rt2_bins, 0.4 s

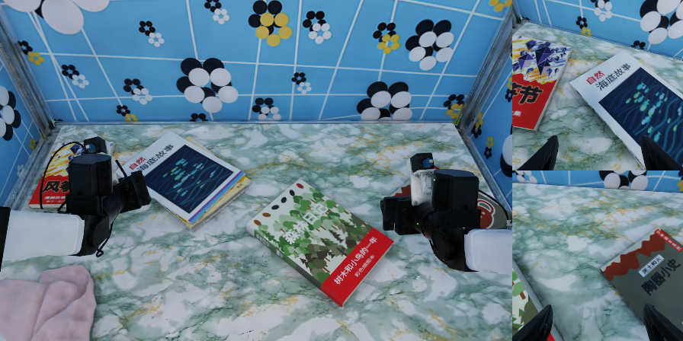R 395 -300 83, 80 3 -59, 6 -100 3, 85. L 439 280 97, 85 5 -52, 16 -97 17, 79. Camera -101 12 716, 68 -1 -73, -1 -100 0

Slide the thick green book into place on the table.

0 132 147 130 132 167 167 48 156 120 125 104 165 165 68
